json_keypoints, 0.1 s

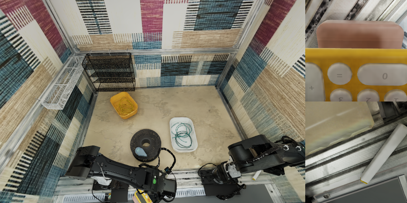R 17 -508 97, -2 -2 -100, -41 -91 2, 43. L -46 76 83, 0 1 -100, -79 -61 -1, 83. Camera -117 59 869, 63 -1 -78, -4 -100 -2
{"right": {"points": [19.2, -506.0, 216.5, 29.4, -479.6, 95.8, 3.8, -536.6, 97.3]}, "left": {"points": [-46.0, 74.7, 202.6, -86.9, 45.0, 82.1, -5.1, 107.8, 83.0]}}

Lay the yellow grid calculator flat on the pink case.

{"right": {"points": [8.3, -507.4, 206.1, 21.1, -479.1, 86.1, -5.4, -535.6, 86.2]}, "left": {"points": [-46.0, 74.8, 202.5, -81.3, 49.5, 82.0, -10.3, 104.1, 83.0]}}
